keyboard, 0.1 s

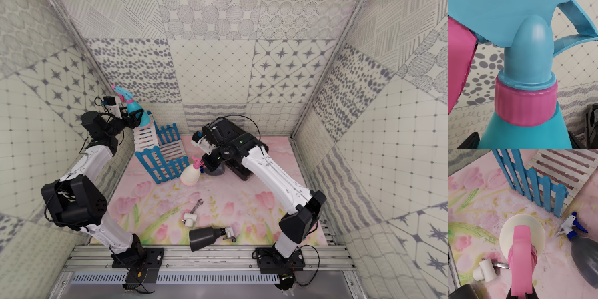R -87 512 351, -67 72 17, 45 21 87, 5. L -426 427 597, 38 -5 92, 92 -2 -38, 68. Camera 802, 0 77 64, 100 0 0

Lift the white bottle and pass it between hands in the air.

R> x5 L> d1 r1 z25
